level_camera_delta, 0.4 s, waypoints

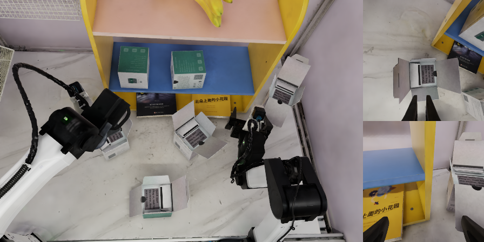R 296 848 435, 20 19 96, 98 2 -20, 94. L -170 703 318, -18 83 54, 88 -11 47, 7. Camera 950, 7 90 43, 100 -8 0

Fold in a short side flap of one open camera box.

L514533517486495502499
